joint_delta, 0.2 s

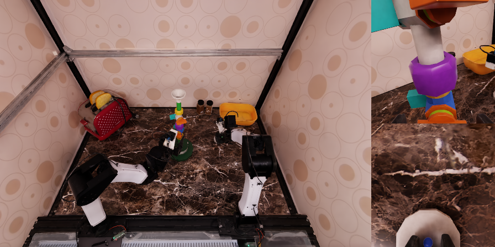R joints 6 114 71 -17 -7 -12, 467 -273 22, 49 13 -86, 25 -97 -1, 20. L joints -51 103 44 60 -25 9, 366 -17 195, 91 -41 1, -41 -90 -15, 62. Camera -131 -52 878, 64 -1 -77, -1 -100 1

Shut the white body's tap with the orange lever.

R503501499500506504499 L501508500495504496501
